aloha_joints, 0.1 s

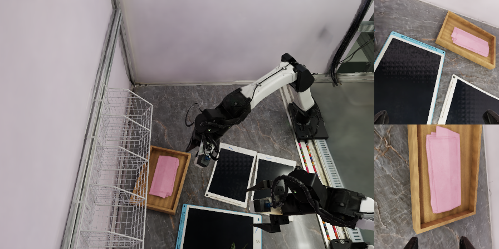R joints 28 121 105 -42 9 -54, 487 -73 138, 55 12 -83, 83 -22 52, 39. L joints -31 65 49 -22 -15 -35, 320 161 202, 77 -18 -62, 5 -94 33, 90. Camera 520 483 1023, -1 -61 -79, -100 2 0
[-0.538, 1.134, 0.858, -0.392, -0.257, -0.603, 1.00, 0.496, 2.106, 1.833, -0.727, 0.162, -0.940, 0.44]

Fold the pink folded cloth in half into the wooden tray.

done
